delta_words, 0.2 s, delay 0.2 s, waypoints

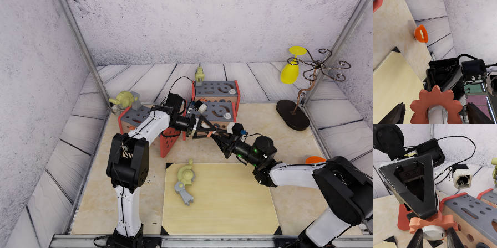R 103 627 478, -80 -6 60, 60 -3 80, 26. L 81 625 490, 96 20 -21, 12 -94 -33, 68. Camera 848, -2 76 65, 100 2 0

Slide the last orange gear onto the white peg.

R right 1 down 2 away 1 tipnear 1 tipright 1 close 16 L left 1 up 1 away 3 tipaway 1 ccw 1 close 1
